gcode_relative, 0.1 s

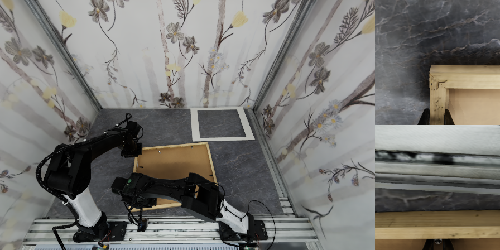R 107 114 27, -1 -3 -100, -6 100 -3, 8. L 355 227 28, 12 2 -99, 10 -100 0, 13. Camera -60 -60 803, 64 -1 -77, -1 -100 1

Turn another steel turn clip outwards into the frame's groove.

T1 G91 G1 X0.0 Y0.0 Z0.0 A0.0 B0.0 C0.0 S0.0
T2 G91 G1 X0.0 Y0.0 Z0.0 A0.0 B0.0 C0.0 S0.0
